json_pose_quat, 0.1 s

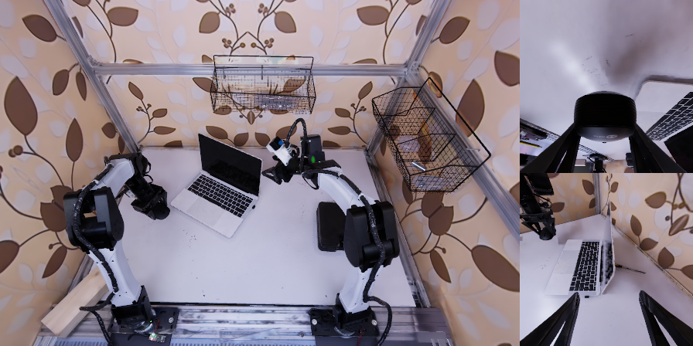R 458 -83 209, 43 77 -48, 87 -49 1, 76. L 347 333 78, -10 -19 -98, 91 -42 -1, 57. Camera -130 -58 888, 63 2 -77, 1 -100 -1
{"right": {"position": [0.458, -0.083, 0.209], "rotation": [0.255, -0.740, -0.437, -0.443], "gripper": 0.076}, "left": {"position": [0.347, 0.333, 0.078], "rotation": [0.054, 0.837, 0.537, -0.091], "gripper": 0.057}}

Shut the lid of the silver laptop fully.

{"right": {"position": [0.454, -0.086, 0.199], "rotation": [0.249, -0.755, -0.432, -0.426]}, "left": {"position": [0.347, 0.333, 0.076], "rotation": [0.053, 0.837, 0.536, -0.092], "gripper": 0.016}}
